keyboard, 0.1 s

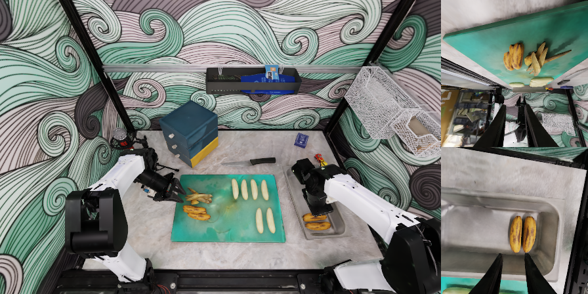R 366 695 291, 40 92 4, 15 -2 -99, 35. L -147 670 323, 67 73 -13, 18 1 98, 28. Camera 799, 0 76 65, 100 0 0

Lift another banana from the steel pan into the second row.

R> d2 f1 e1 x1
